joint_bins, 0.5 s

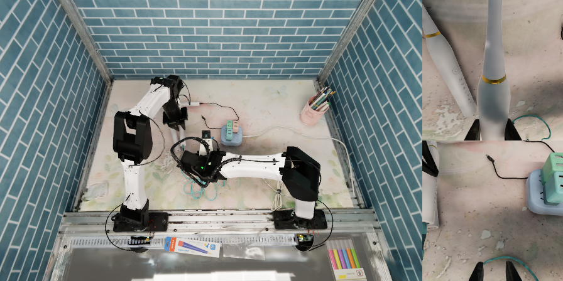R joints 71 110 78 -37 43 62, 243 56 115, 73 3 -69, 2 -100 -2, 21. L joints -15 122 104 -74 13 -20, 377 162 93, -10 -20 -97, 9 -98 19, 23. Camera -157 50 930, 49 -2 -87, -2 -100 1

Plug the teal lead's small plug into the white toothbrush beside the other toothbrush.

130 86 65 139 129 119 59 141 118 102 138 122 119 0
